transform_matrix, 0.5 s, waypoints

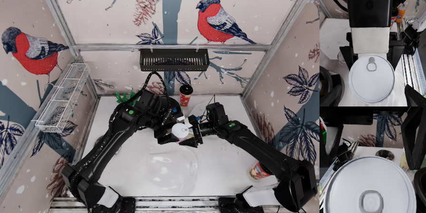R 243 -10 275, -8 94 -32, 100 8 -1, 74. L 239 21 328, 5 -77 -63, -100 -7 2, 89. Camera -105 87 908, 63 0 -77, 0 -100 0
right matrix: -0.012 0.996 -0.083 0.243 0.320 0.082 0.944 -0.010 0.947 -0.015 -0.320 0.275; gripper: 0.074
left matrix: 0.061 -0.997 0.046 0.239 -0.632 -0.074 -0.772 0.021 0.773 0.018 -0.635 0.328; gripper: 0.089

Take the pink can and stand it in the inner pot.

right gripper: 0.033
left matrix: 0.064 -0.995 0.076 0.243 -0.631 -0.099 -0.770 0.002 0.773 0.002 -0.634 0.313; gripper: 0.090
